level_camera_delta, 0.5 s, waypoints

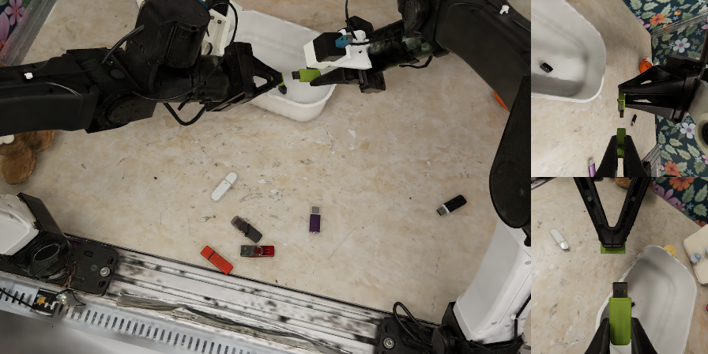R 81 584 428, -78 62 7, -19 -35 92, 18. L 10 552 395, 80 49 35, 57 -80 -18, 6. Camera 733, 0 92 40, 100 0 0

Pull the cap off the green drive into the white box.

R597538463477549480482 L529566579502509559494
